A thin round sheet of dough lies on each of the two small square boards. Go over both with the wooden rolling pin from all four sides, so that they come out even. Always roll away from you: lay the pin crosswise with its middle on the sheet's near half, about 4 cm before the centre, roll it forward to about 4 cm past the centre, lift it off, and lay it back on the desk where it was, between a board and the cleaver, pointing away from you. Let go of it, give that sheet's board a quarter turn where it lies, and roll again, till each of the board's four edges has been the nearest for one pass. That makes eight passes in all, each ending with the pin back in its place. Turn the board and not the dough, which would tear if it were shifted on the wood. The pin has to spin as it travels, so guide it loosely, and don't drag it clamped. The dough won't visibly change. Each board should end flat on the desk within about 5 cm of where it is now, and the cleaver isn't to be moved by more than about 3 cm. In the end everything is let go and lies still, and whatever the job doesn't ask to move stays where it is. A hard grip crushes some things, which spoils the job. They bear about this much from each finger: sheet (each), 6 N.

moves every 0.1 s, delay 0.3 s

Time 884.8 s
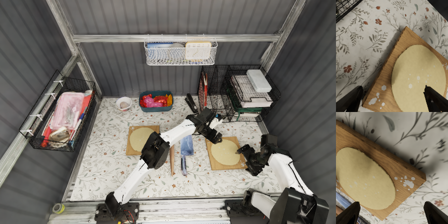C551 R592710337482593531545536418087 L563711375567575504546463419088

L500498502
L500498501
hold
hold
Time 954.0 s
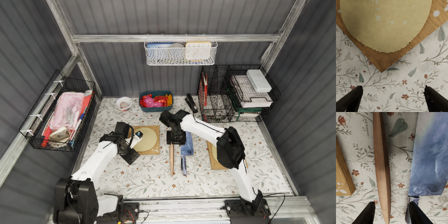C551 R504709361496600502600504498045 L440705349502597526573516434088

R492509495498499496500 L494505498501503500500
R493509495498499496500 L494505497
R495508495498499496500 L497505498
R497507495498500496500 L500505497
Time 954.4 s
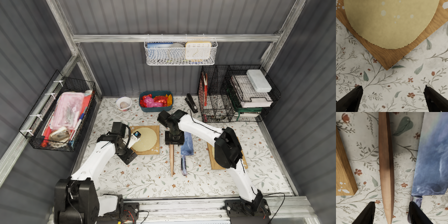C551 R502709361496600502600504499045 L436705349501596527572518432088

R499507496498500496500 L502505497
R499507496498500496500 L502505496
R499508496499500497500 L502504496
R499508496499500497500 L502505496
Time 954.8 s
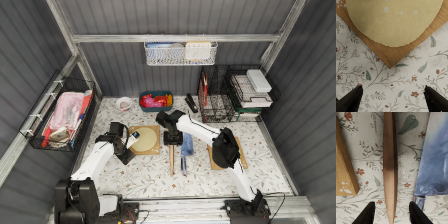C551 R501710360497600501600503499045 L434705349500596527570519431088

R500507496499499497500 L502503497
R501505498 L501501499
R501502500
R500499501
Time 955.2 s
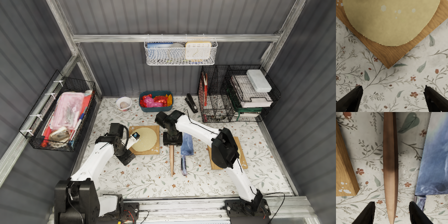C551 R501711360499600500600501499045 L434706348501596527570518431088

R500497501
R500498501
R500498501
R498507500
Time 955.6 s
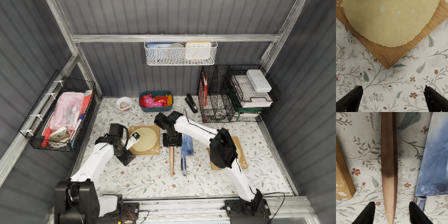C551 R501712359501600499600499500045 L435706348502596527570518431088

R497514499
R497518499
R498521498
R498520499
R498519499
R499519499
